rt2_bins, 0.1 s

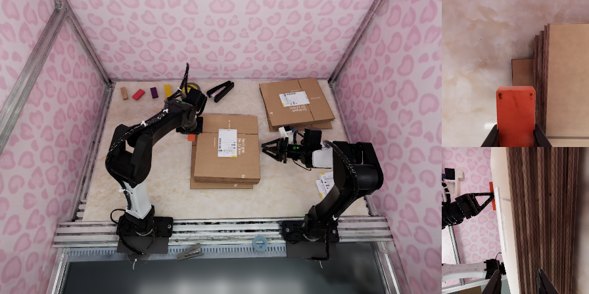R 309 -146 80, 24 94 -26, -8 -24 -97, 32. L 381 159 87, 31 1 -95, 1 -100 -1, 29. Camera -158 34 941, 48 0 -88, 3 -100 1

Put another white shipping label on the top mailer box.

0 128 128 128 128 128 128 171 128 128 128 128 128 128 222
